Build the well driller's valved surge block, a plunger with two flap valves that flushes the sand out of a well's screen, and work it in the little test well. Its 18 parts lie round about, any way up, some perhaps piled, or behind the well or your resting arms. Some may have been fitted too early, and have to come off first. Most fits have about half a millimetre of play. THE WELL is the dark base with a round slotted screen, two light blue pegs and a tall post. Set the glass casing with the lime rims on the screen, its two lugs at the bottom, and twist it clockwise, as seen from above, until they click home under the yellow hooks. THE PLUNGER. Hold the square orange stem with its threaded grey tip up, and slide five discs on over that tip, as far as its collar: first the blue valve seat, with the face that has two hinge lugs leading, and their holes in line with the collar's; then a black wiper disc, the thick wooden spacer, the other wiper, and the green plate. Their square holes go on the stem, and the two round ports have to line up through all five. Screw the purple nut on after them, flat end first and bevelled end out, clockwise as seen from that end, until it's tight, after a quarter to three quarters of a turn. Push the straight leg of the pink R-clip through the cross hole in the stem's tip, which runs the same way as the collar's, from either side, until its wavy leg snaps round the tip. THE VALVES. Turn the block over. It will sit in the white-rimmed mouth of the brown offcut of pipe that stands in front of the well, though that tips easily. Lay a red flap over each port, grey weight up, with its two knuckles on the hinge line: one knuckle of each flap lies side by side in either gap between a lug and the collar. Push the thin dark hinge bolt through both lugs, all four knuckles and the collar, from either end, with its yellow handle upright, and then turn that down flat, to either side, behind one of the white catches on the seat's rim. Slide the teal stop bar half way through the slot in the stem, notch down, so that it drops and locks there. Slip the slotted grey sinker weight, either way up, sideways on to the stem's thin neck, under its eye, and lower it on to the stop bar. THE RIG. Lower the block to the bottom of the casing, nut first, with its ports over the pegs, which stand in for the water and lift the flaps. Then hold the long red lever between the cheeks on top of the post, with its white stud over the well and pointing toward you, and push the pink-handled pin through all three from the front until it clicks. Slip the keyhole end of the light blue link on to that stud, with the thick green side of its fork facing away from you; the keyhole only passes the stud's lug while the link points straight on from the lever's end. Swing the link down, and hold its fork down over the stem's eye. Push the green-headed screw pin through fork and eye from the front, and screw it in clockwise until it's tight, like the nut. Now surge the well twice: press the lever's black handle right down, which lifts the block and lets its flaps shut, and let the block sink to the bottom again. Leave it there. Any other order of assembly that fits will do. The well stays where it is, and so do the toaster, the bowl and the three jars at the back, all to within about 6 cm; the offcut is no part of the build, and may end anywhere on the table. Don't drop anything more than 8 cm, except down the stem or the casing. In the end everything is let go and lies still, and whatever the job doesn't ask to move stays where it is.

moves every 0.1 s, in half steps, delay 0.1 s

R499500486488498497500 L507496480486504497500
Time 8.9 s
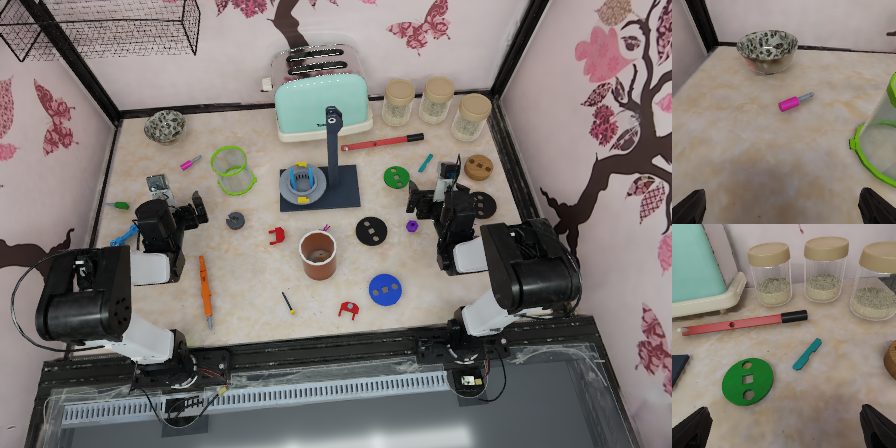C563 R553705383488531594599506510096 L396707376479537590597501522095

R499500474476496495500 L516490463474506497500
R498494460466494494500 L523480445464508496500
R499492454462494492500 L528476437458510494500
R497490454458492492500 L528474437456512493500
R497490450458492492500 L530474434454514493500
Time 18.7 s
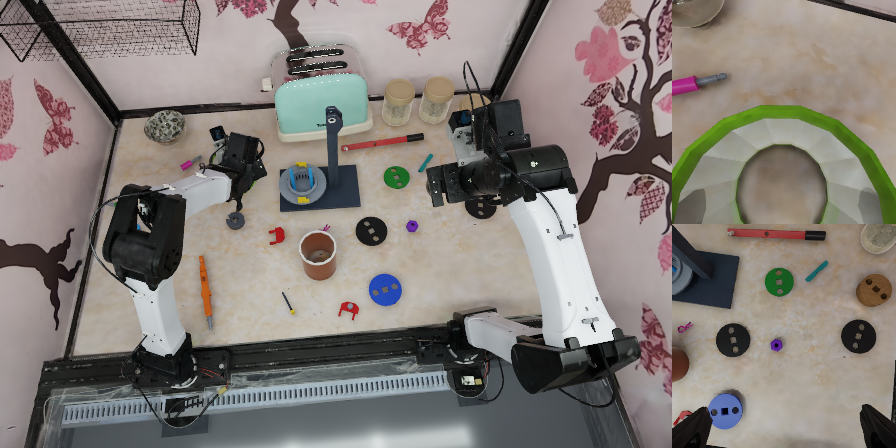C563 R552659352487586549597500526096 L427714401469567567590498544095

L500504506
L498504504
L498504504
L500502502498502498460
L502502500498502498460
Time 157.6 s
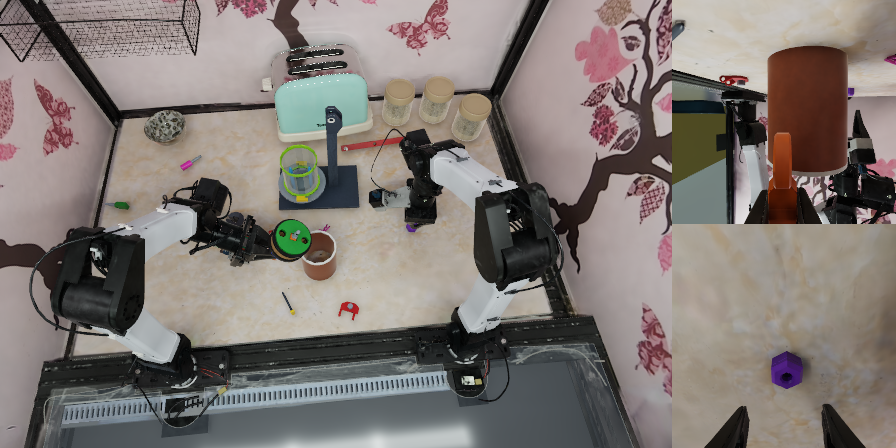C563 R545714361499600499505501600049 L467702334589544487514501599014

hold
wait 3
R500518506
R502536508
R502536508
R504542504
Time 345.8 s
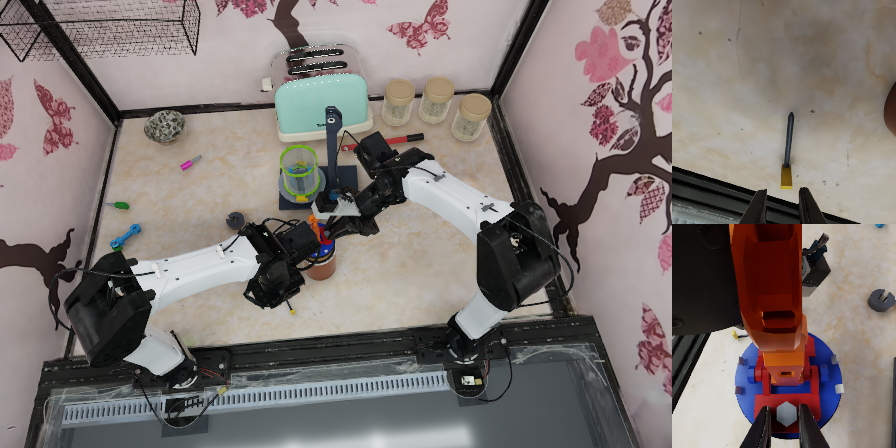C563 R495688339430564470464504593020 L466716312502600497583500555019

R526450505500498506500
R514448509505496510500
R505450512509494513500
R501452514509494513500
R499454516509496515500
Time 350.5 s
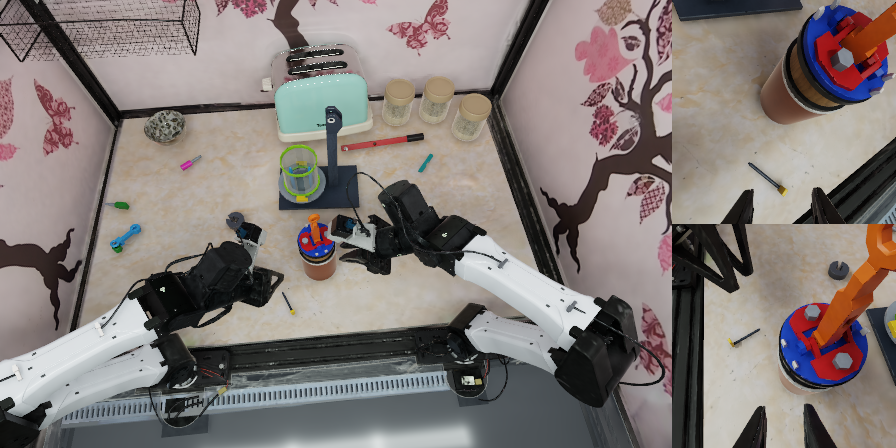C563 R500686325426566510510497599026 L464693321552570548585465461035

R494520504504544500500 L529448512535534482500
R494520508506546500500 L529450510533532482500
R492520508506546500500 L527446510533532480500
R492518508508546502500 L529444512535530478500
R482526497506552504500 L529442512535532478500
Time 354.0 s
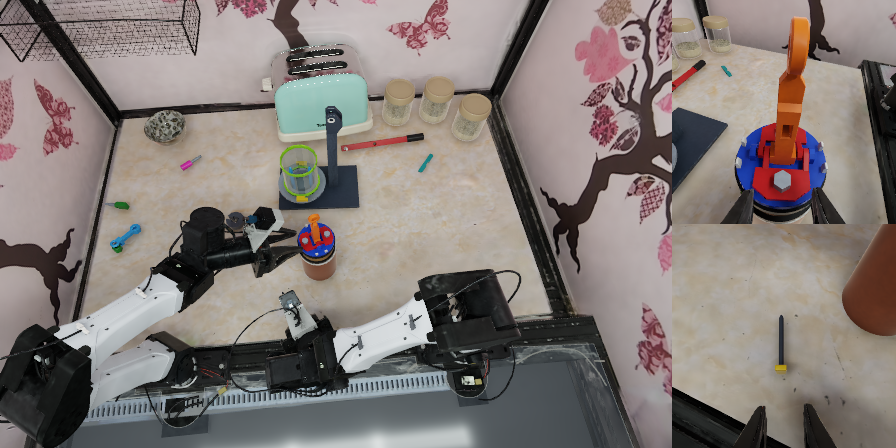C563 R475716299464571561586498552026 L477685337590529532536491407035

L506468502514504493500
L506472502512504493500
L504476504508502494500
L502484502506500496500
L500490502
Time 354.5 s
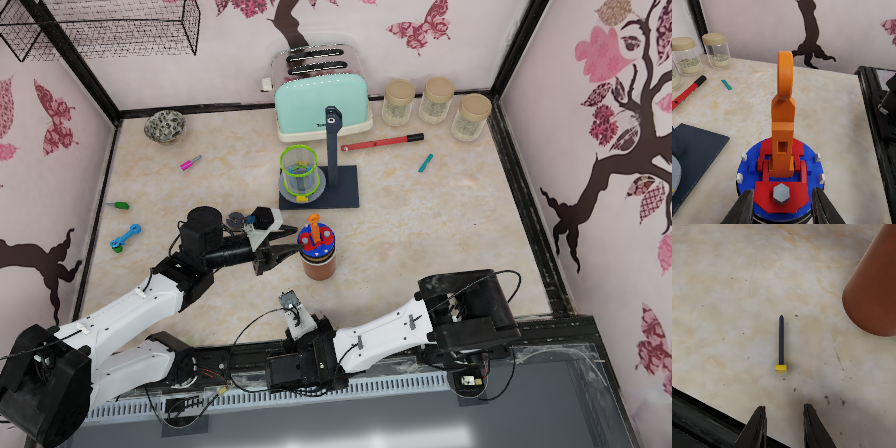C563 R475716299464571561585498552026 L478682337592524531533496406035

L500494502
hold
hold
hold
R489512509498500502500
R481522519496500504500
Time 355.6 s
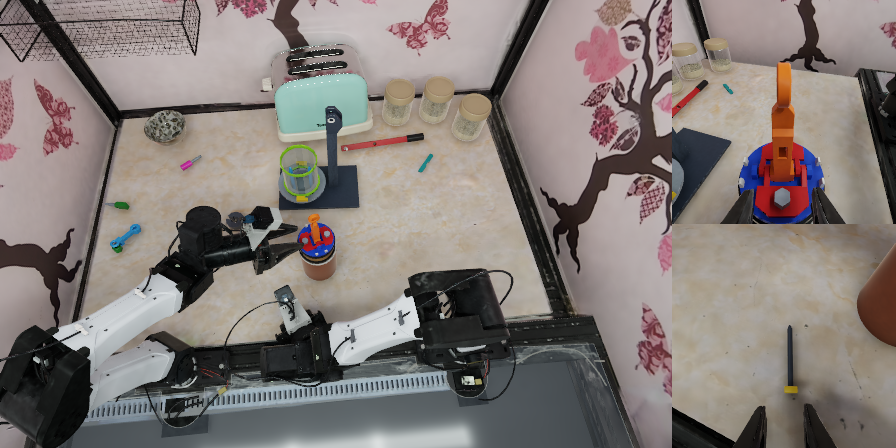C563 R471719303463571560585501552026 L478681337592523532533497406035

R497522512
R497522512
R499524512
R501526514
R503526514500500496500
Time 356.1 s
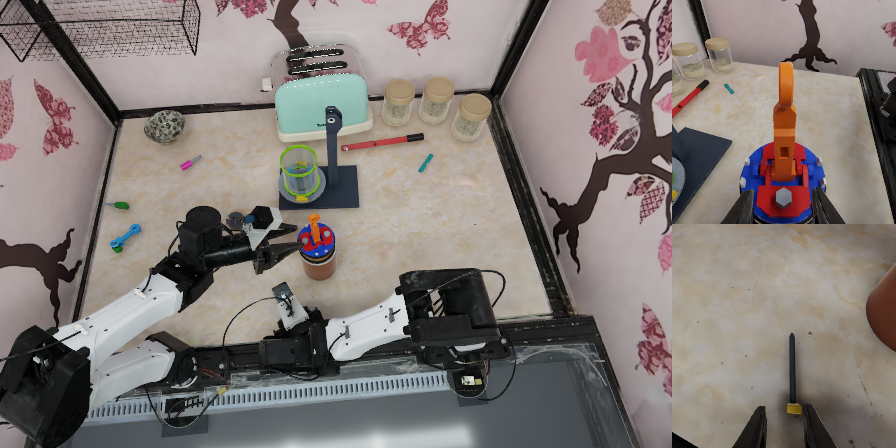C563 R470722305462571560585501552026 L478681337592523532534497406035

R503522512
R504518508
R504514504
R506514504
R506514504
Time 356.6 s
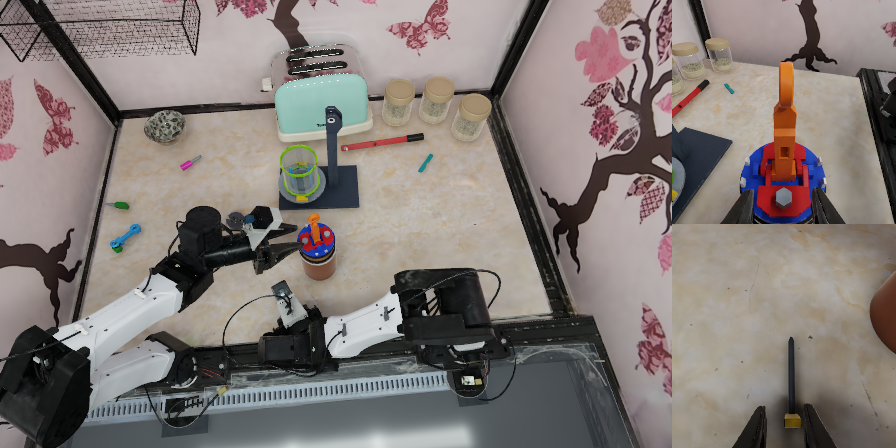C563 R469723306462571560585501553026 L478681337592523532534497406035

R508514504
R508512502
R506506502500500496474
R500502500500500498474
R500500500500500500490
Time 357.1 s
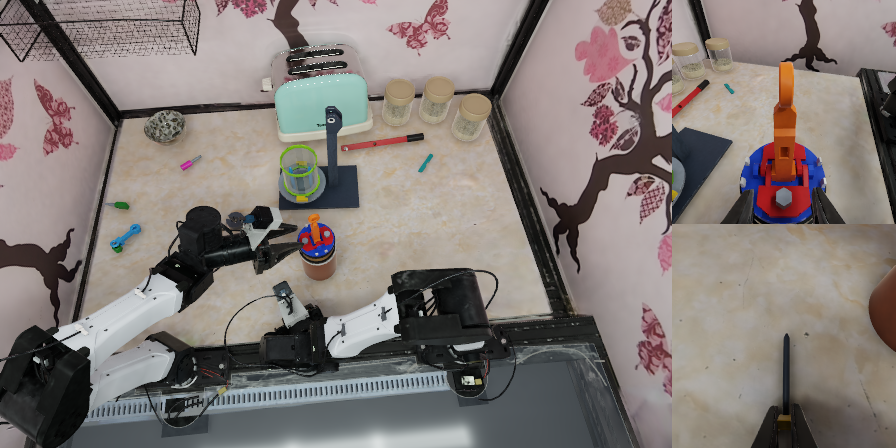C563 R470725307463572560585500552009 L478681337592523532534497406035

R500500500500500500492
R500500500500500500492
R500500500500500500492
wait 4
R502478500500500498492
R506458500
R522434501498502496492
R534410502
R526412501
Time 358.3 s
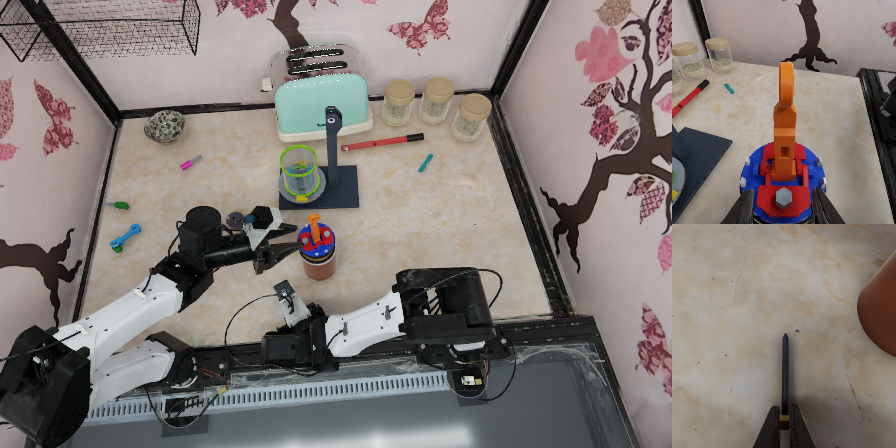C563 R473722307466573559585496553009 L478681337592523532534497406035

R536414500497504510492
R552426499497506510492
R566426500495508512492
R574426498495510514492
R574428498495510516492
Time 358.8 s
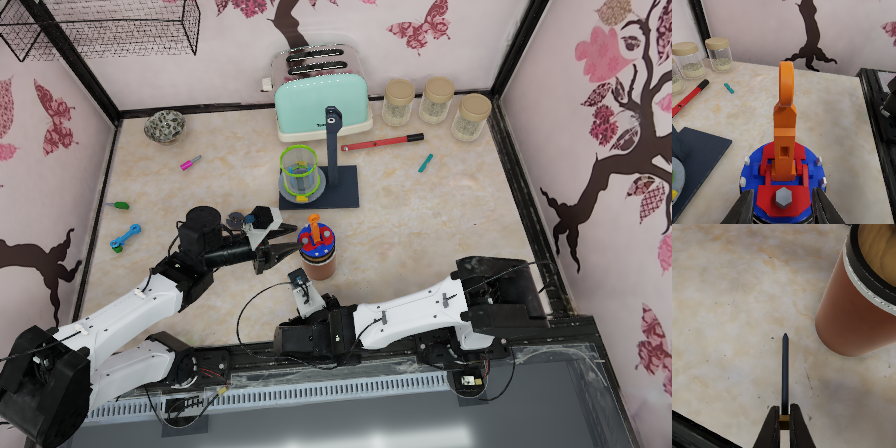C563 R480707307463572559586502551009 L478681337592523532534497406035

R574434496495510514492
R566428502493510522492
R558422507490514527492
R545432511490512527492
R531434522488516531492
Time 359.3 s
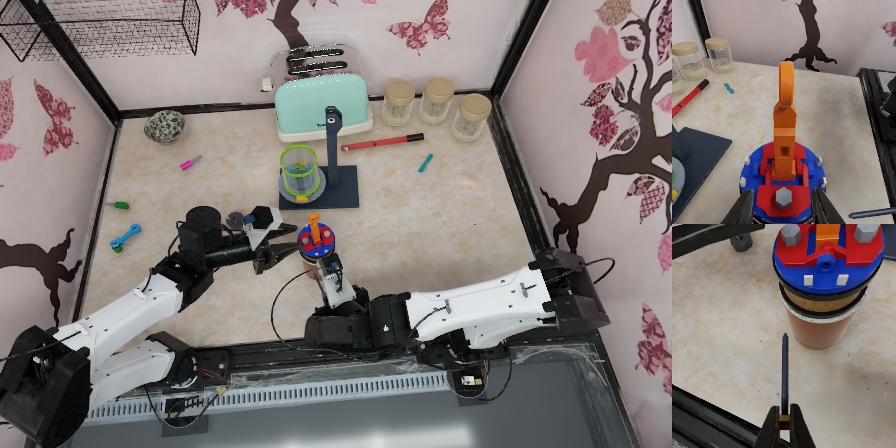C563 R492691308455568558587519545009 L478681337592523532534497406035

R522442533488518531492
R514456529491514525492
R507470512493508518492
R502482500495502512492
R498488498496502508492
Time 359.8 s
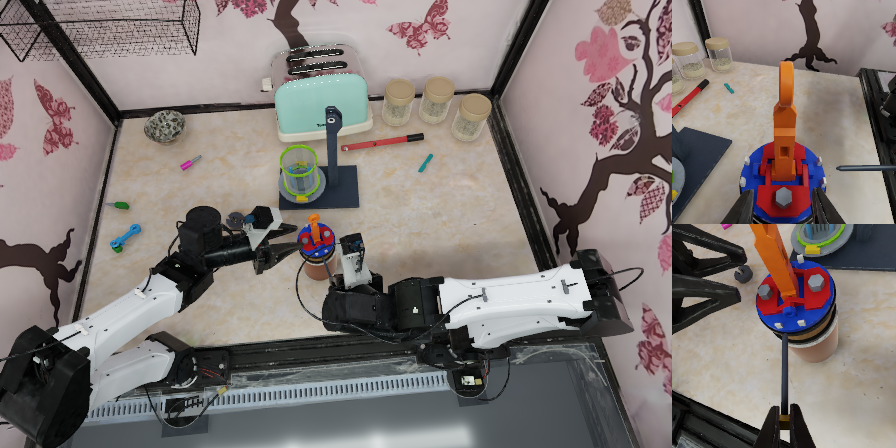C563 R495685313452565559588530538009 L478681337592523532534497406035

R500486498498502508492
R500486498498502508492 L516500507
R500486498498502508492 L529500514504498500500
R500486498498502508492 L537502520
R500488500500500506492 L527500520506496498500
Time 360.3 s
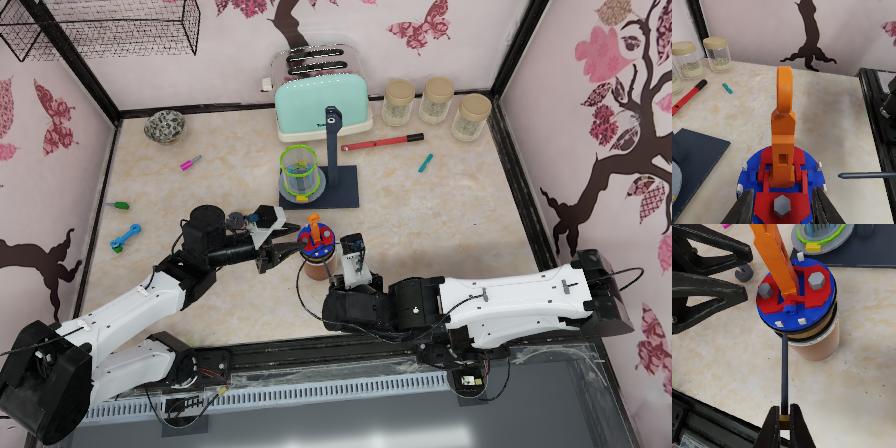C563 R495685313452565558587532537009 L481682338592524531533497406035

R500490500 L521498519506496498486
R498494500 L519496517506496496486
L521498513504498496491
L519498513
L517498513
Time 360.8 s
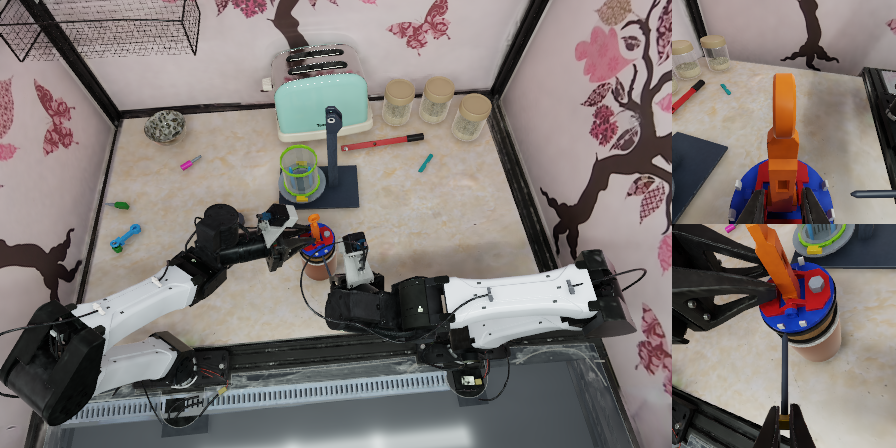C563 R495683313450565558587534537009 L485683339592525532533497406022

L517496513
L519500511504500498500
L516500509
L510498509
L506496506
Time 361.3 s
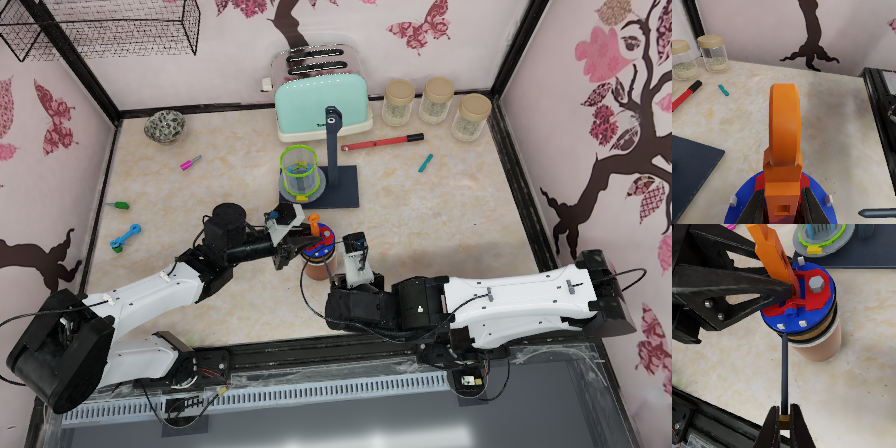C563 R495683313450565558587534537009 L488684340592525531533497406021

L504496506
L504496506
L504498506
L504498504
L502498504
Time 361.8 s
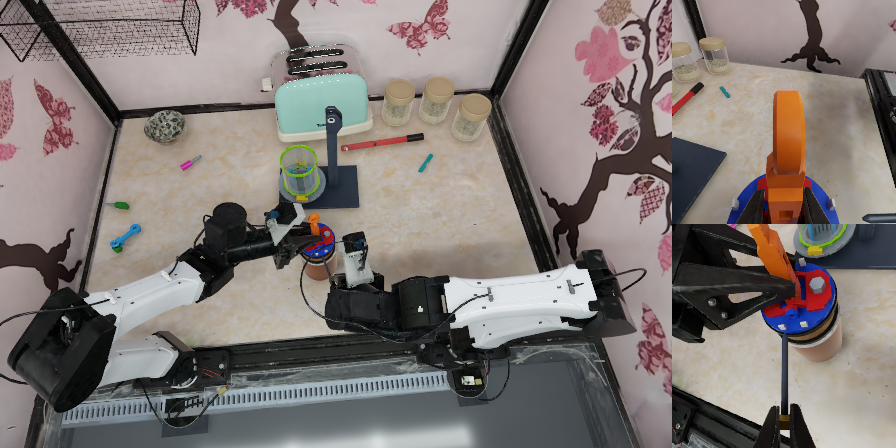C563 R495683313450564558587534537009 L488684341592524532533498406021

hold
hold
hold
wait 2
L500502500498500500495
L500502498498500500495
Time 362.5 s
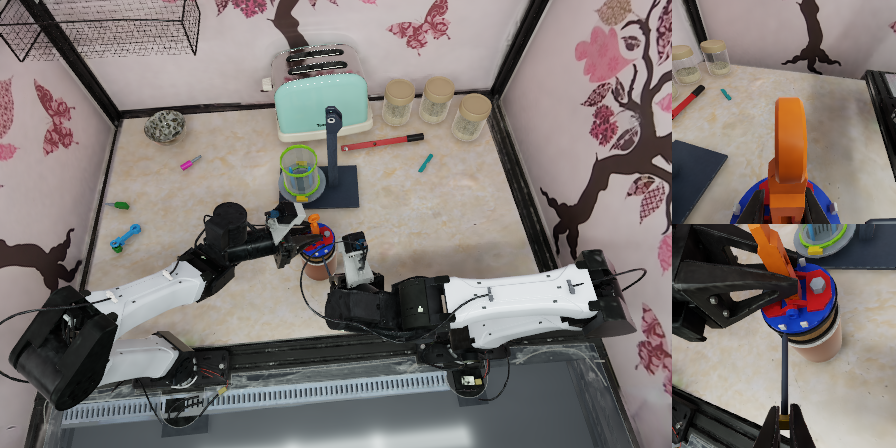C563 R495683313450564558587534537009 L488683341592523532533499406020

L500502498498500500495
L500502500500500500495
L500502500500500500495
L500502500500500500495
L500502500500500500495
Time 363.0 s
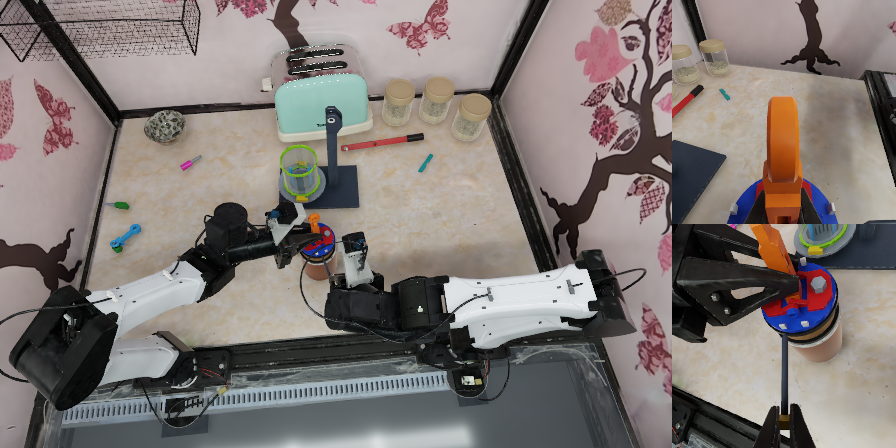C563 R494683313450564558587534537009 L488683341592523532533498406014

L500502500500500500495
L500500500500500500509
hold
L500502498
hold
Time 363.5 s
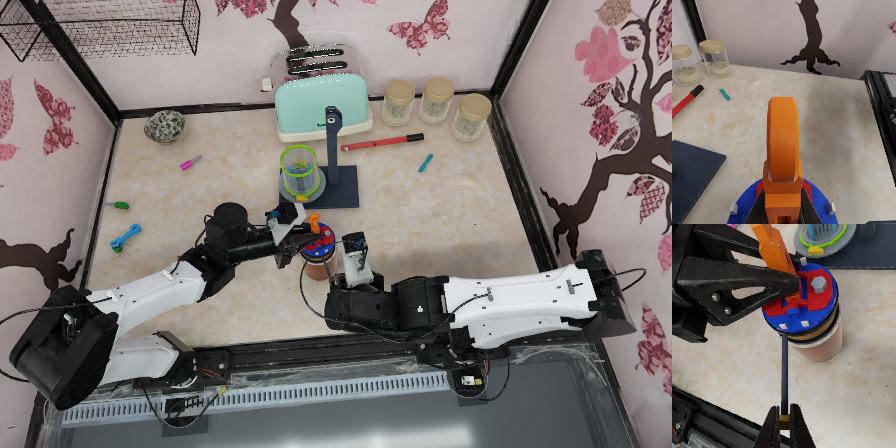C563 R494683313450564558587534537009 L488683341592523532533498406014

R500508504500502502492 L498500500
R500512506 L498500500
R499518510
R503524510502504498492
R505528512
R505528514
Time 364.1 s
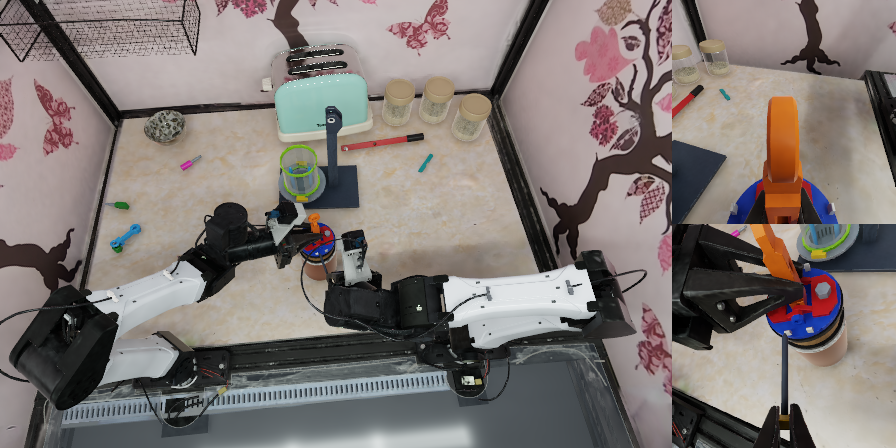C563 R493683314449563559586536536009 L488683341592523532533498406014

R505526516
R507522512
R508522504
R508520500
R510520501
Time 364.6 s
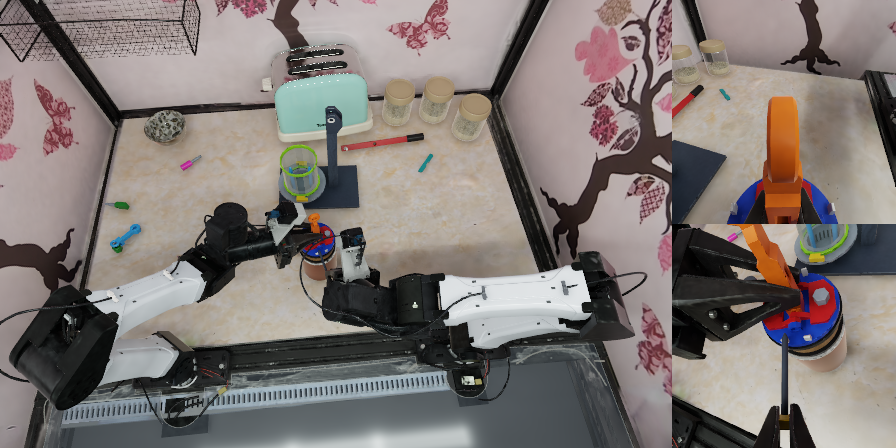C563 R493684316449562560586536535009 L488683341592523532533498406014

R510522501
R510522501
R508518500
R504508502
hold
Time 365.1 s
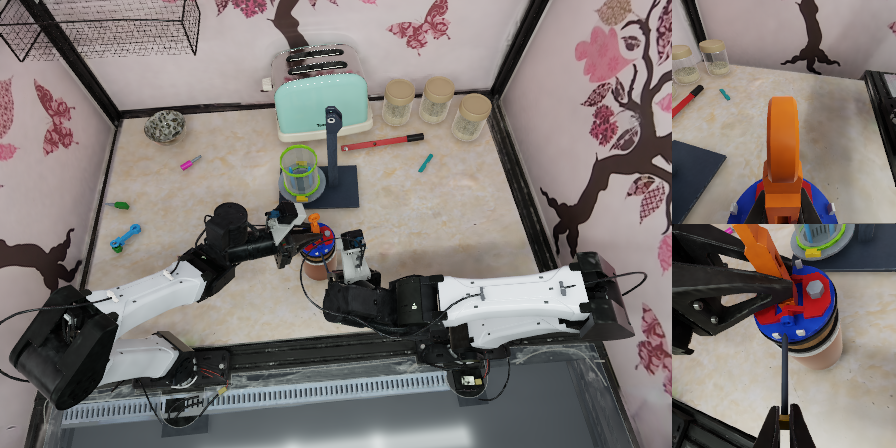C563 R494686316451563559587534536009 L488683341592523532533498406014

hold
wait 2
R500500504
R498500508
R495498512
R495498514
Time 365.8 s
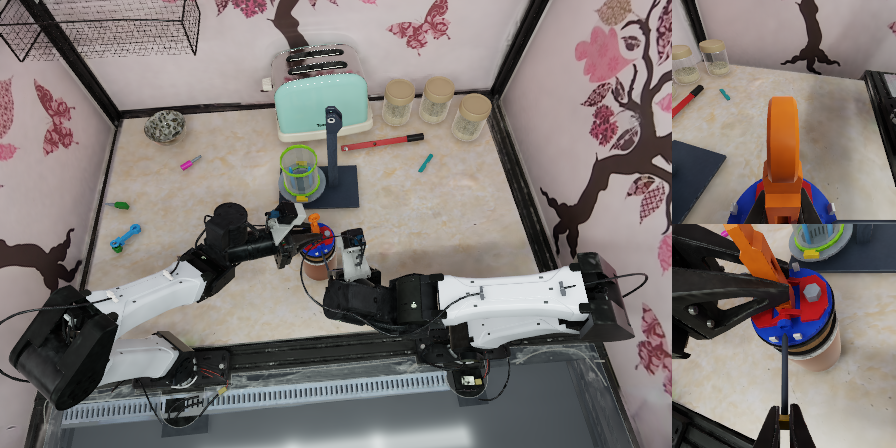C563 R494686317451564560587534535009 L488683341592523532533498406014

R493498514
R491496516
R491496518
R495496514
R498498508
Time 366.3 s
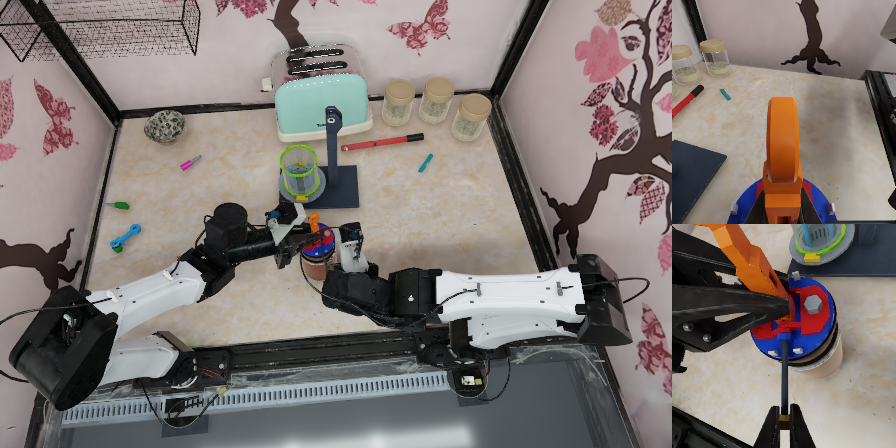C563 R492686320451564559587535535009 L488683341592523532533498406014

R500498504
hold
hold
hold
hold
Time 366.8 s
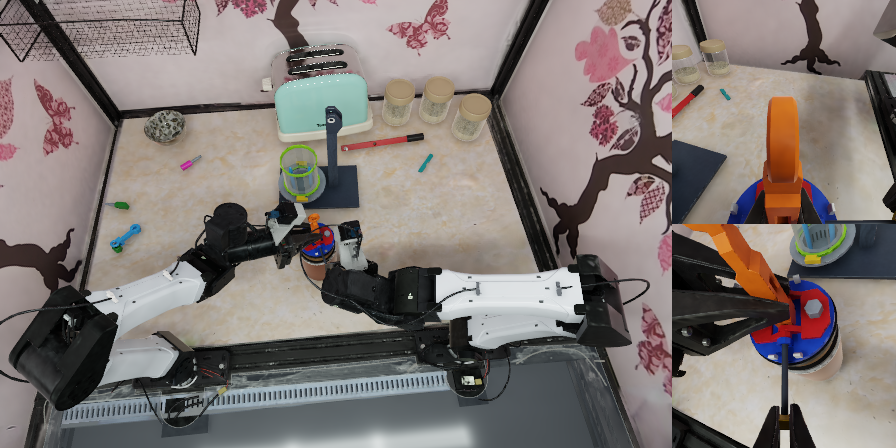C563 R492686320451564559587534536009 L488683341592523532533498406014

R498498506
R495498510
R495498514
R495496514
R495498514
R495498514
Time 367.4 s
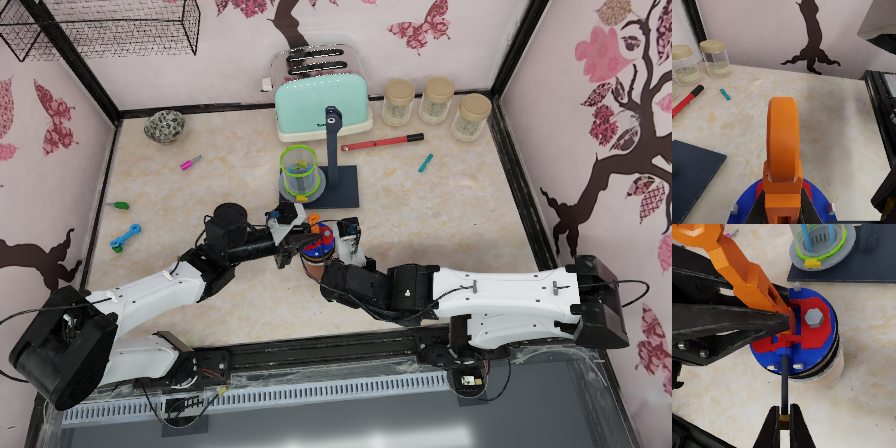C563 R491686322450563560587535535009 L488683341592523532533498406014

R493498516
R495498516
R495498516
R497498514
R498498508
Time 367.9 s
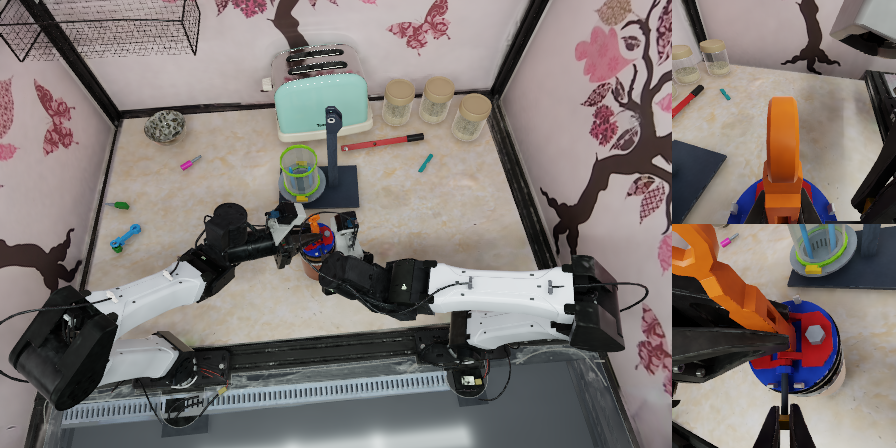C563 R490686326450563560587535535009 L488683341592523532533498406014

R500498504
hold
hold
R500498506
R497498510
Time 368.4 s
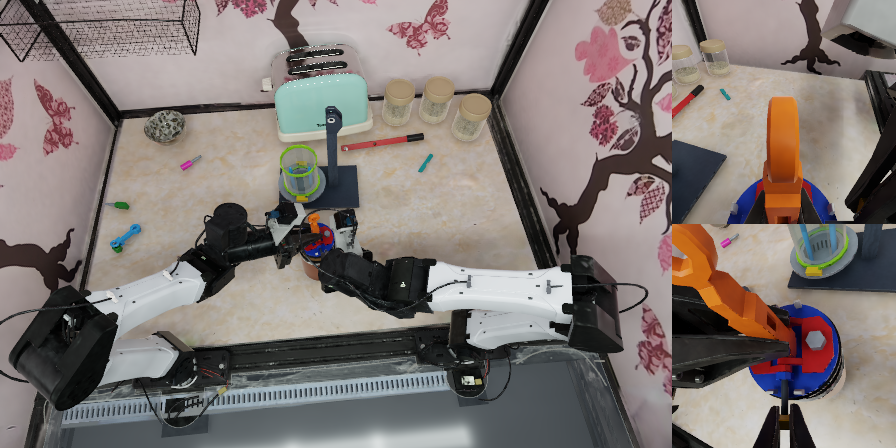C563 R490686326450563560587535536009 L488683341592523532533498406014

R495498514
R495498514
R495500514
R495500514
R495500514
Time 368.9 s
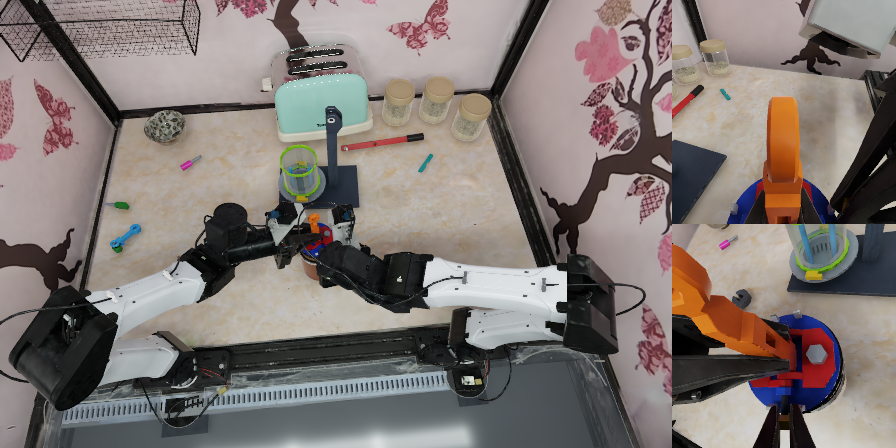C563 R489686329450563559587535535009 L488683341592523532533498406014

R495500514
R495500514
R495500514
R497500510
R500500506
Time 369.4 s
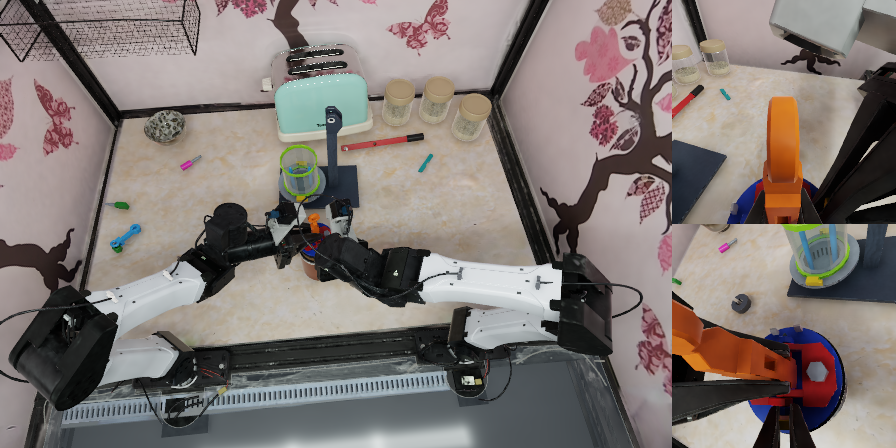C563 R488686331450563559587535535009 L488683341592523532534498406014

R500500504
hold
hold
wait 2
R500500502502500500514
hold
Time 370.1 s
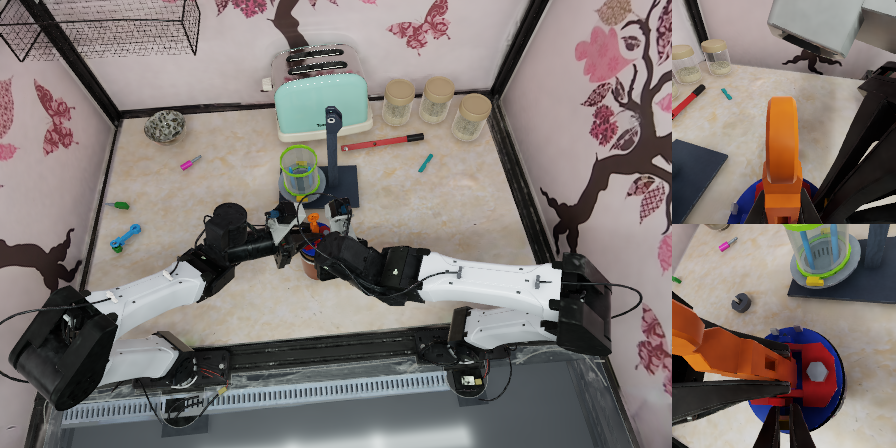C563 R488686332450564559587534536010 L488683341592523533534498406014

hold
R498498498500500502491
R498496498500500502491
R498496496500500502495
hold
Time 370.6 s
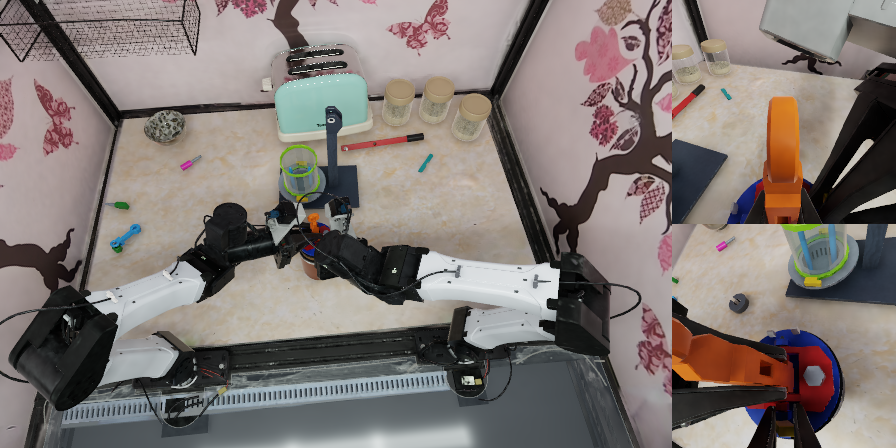C563 R488687332451564559587534535014 L488683341592523532534498406014

hold
hold
R506498502500502502507
R510498505500502502507
R514498505
R516500503
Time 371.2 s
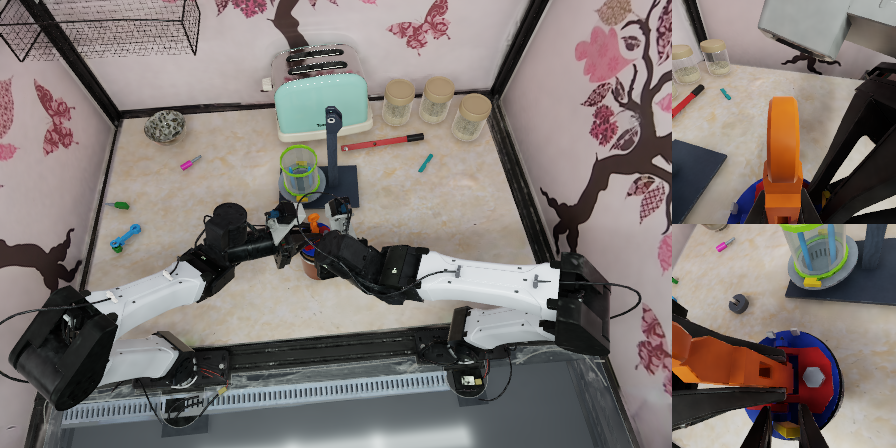C563 R488687333451564560587534535020 L488683341592523532534498406014

R520504503
R520508501
R518510501
R516510501
R510508499
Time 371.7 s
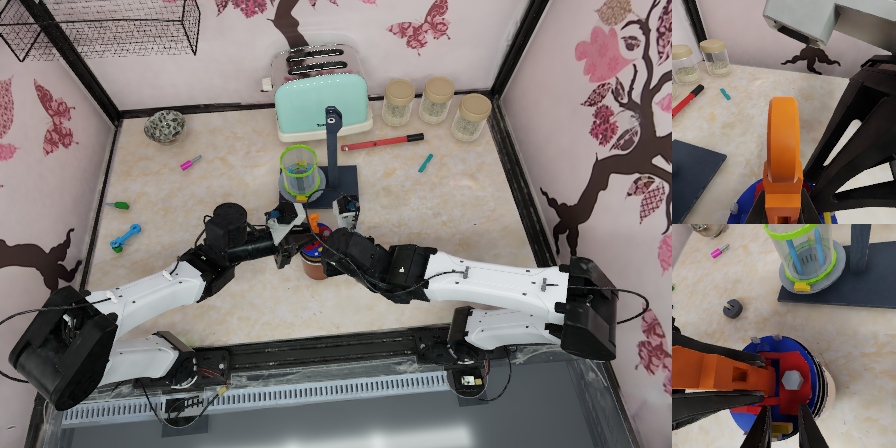C563 R492687334452563561588534533020 L488683341592523532533498406014

R504506496500494500500
R503494490500494500500
R505484486498494500500
R515474479498494498500
R524466473498496496500
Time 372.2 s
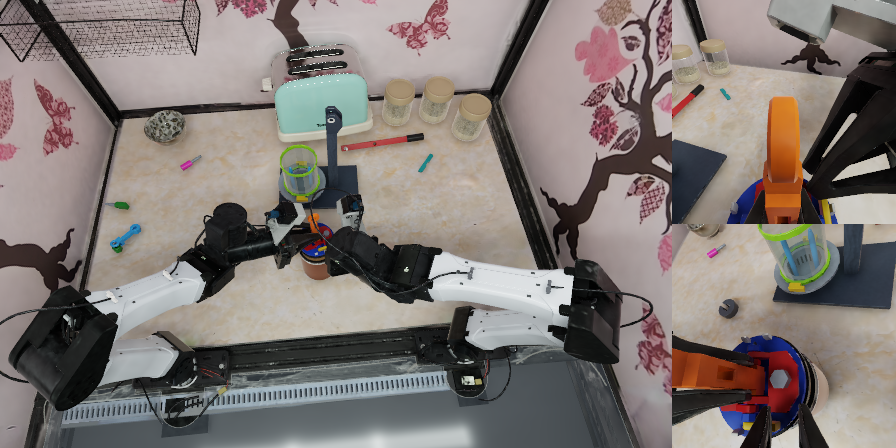C563 R494687334453564561588533533020 L488683341592523532533498406014

R520452467498496500500
R514444467500496504500
R511460477
R509480486
R506494494
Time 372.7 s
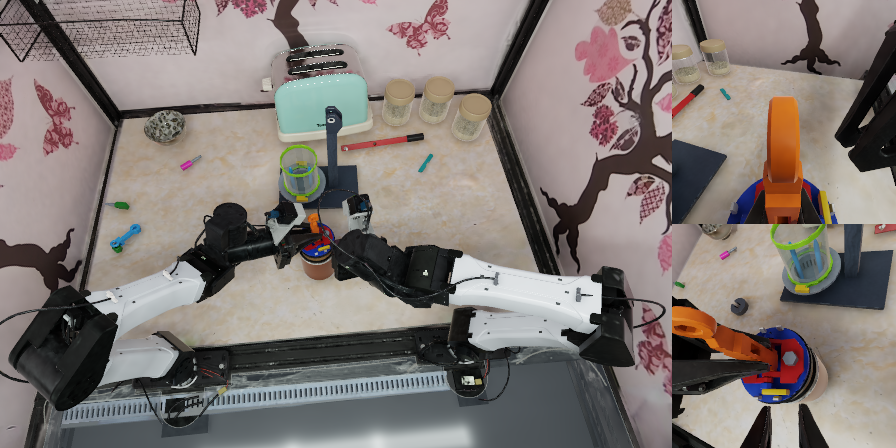C563 R497679330451563560587534536020 L488683341592523532533498406014

R502496496
R500494496
R498492496
R498492496
R496490498
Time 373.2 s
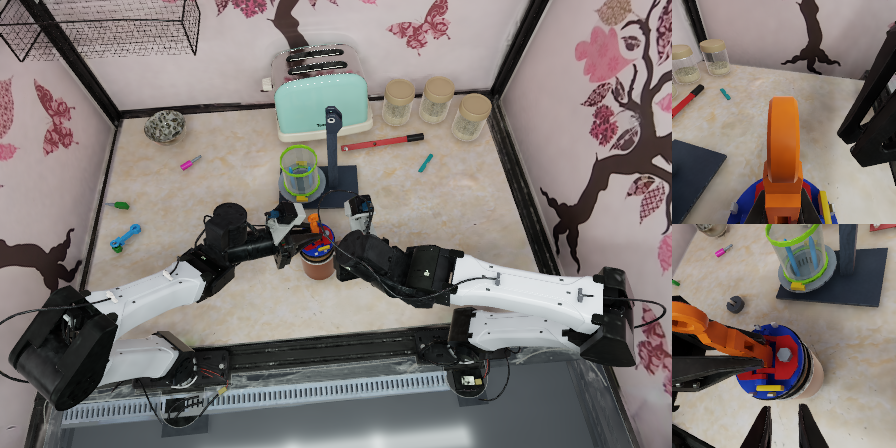C563 R497679329452564560588533535020 L488683341592523532533498406014

R498494498
R498496498
hold
hold
hold
R517512523490506497509 L500500502500500500521
